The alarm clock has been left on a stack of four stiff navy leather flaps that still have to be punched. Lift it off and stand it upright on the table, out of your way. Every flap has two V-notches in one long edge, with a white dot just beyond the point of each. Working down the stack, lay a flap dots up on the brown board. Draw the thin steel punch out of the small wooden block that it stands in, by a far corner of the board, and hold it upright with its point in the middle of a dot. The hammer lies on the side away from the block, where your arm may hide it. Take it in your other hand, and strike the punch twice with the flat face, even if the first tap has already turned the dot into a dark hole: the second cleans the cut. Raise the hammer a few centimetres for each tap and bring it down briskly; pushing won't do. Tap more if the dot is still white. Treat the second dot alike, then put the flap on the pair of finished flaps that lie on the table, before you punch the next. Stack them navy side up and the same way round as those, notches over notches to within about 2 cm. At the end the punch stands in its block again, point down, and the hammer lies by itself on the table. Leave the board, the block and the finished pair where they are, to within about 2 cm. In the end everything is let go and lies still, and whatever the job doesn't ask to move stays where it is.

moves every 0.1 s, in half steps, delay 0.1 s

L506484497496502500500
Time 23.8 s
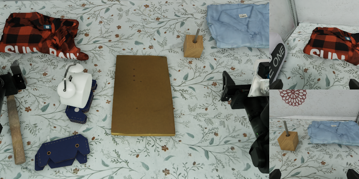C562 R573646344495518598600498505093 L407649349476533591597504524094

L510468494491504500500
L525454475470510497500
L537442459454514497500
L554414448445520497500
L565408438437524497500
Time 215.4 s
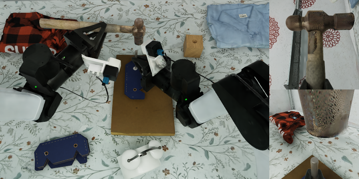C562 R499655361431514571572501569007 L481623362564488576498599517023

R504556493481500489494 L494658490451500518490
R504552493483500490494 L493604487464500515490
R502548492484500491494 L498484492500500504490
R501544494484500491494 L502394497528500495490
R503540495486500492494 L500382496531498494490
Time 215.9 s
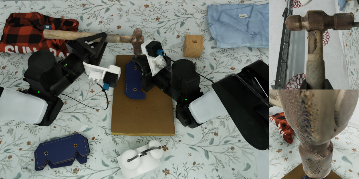C562 R499655361431514571572501569007 L481632362564495577498600508023

R503538495486500492494 L498374492534498492490
R503536495488500493494 L497510498496498507490
R502532497488500493494 L498652503455500523490
R500530496490500494494 L496654500455500523490
R502526497490500494494 L495624493462500520490
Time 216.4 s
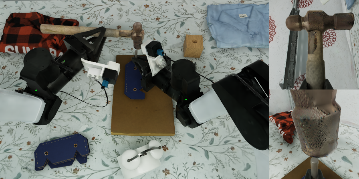C562 R499655361431514571572501569007 L481630361564493577499599510023

R499512497495500497494 L498492495500500509490
R498498499500500500494 L503414502523500499490
R498476499501500503494 L498396499523500499490
R498456499503500504494 L491382495526500498490
R510440503 L476372494523498497490
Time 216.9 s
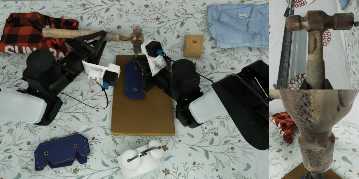C562 R499655361431514571572500569007 L480629361564493577499599510023

R521426507499498502494 L463376496515498497490
R558396528505498503494 L435414494493482480490
R590372548510498506494 L415452492472466464490
R618370563517508507494 L406496480455456450490
R622378565518514508494 L401530472442450445490
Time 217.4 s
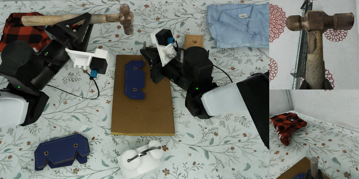C562 R509647365432517571573502569007 L472613359557485581509599513023

R619428557513530505494 L402546471437448444490
R625470556508546502494 L402548466437446444490
R625472558511556501494 L408546460438446443490
R632466562512562502494 L411550455438448443490
R616468555516554504494 L414550452440450444490
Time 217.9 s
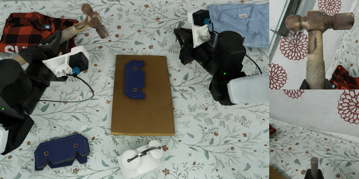C562 R532641377450515585586500551007 L455621351527504596541590484023

R602472550518546505494 L414552450439450445490
R567492533515532506494 L415552448439450445490
R539502520513520505494 L414550445438450447490
R523496513513512505494 L413538447442450447490
R516490509513508505494 L413518451450448447490
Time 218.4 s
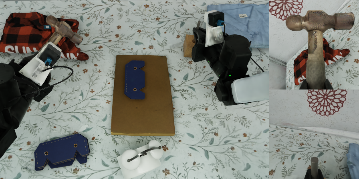C562 R546648383469516594595499531007 L441630341506534594574562473023

R512474507513506505494 L420522458452450446490
R511470504510504506494 L431536464452452446490
R511466504510504506494 L441572462449456444490
R511466504510504506494 L452604459446460445490
R511466504510504506494 L457630462445462451490
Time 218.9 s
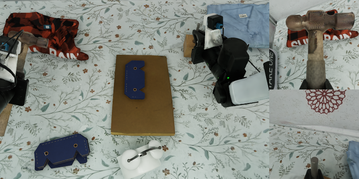C562 R546650383470516594595498531007 L426638335492560580596526490023

R511466504510504506494 L459642463446466456490
R510468503511504504494 L473616474462476470490
R505472503510504503494 L487590482478486481490
R503478502506502501494 L500558491491496491490
R504486500 L503540502
